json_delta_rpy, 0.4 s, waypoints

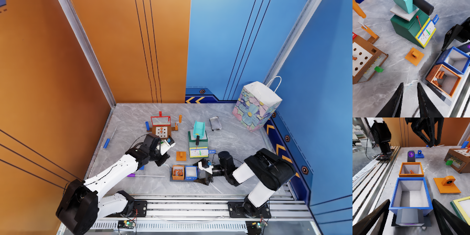R 172 -50 49, 2 94 -34, 100 -2 1, 82. L 245 113 120, 38 -50 -78, -81 -59 -2, 26. Camera -124 54 879, 64 1 -76, 1 -100 0

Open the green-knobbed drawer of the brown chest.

{"right": {"position": {"x": -0.2, "y": -28.6, "z": 11.0}, "rotation": {"roll": -0.2, "pitch": 0.3, "yaw": -0.1}, "grip": 0.90}, "left": {"position": {"x": 34.5, "y": 13.9, "z": -12.4}, "rotation": {"roll": -1.7, "pitch": -2.6, "yaw": 21.2}, "grip": 0.42}}
